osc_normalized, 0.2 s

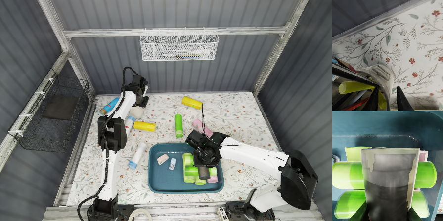R 194 -113 103, 15 0 -99, -2 -100 -1, 42. L 582 204 111, 49 -1 -87, -31 -93 -17, 24. Camera -123 50 893, 63 0 -78, -2 -100 -2

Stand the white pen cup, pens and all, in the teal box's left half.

[0.000, 0.000, 0.000, 0.000, 0.000, 0.000, 0.50, -0.002, -0.008, 0.002, 0.006, -0.008, -0.001, 1.00]
